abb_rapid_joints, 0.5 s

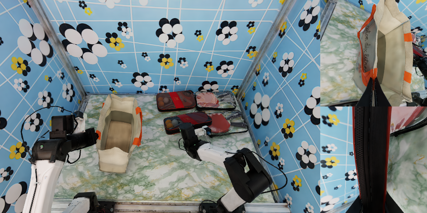R joints 32 93 43 15 32 97, 403 -163 115, 87 -9 -48, -49 -17 -86, 24. L joints 4 56 70 -65 16 -16, 247 276 271, 60 -23 -76, 12 -92 37, 3. Camera -101 -17 914, 63 1 -78, 2 -100 -1
T_ROB_R: MoveAbsJ [32.0,92.9,43.4,15.4,31.9,97.2], vmax, fine, tool0;
T_ROB_R: g_MoveTo 23.9;
T_ROB_L: MoveAbsJ [4.3,56.2,69.6,-65.2,16.1,-15.8], vmax, fine, tool0;
T_ROB_L: g_MoveTo 3.2;

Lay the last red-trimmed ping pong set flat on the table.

T_ROB_R: MoveAbsJ [38.5,108.5,45.7,38.6,45.4,104.0], vmax, fine, tool0;
T_ROB_R: g_MoveTo 0.0;
T_ROB_L: g_MoveTo 0.0;
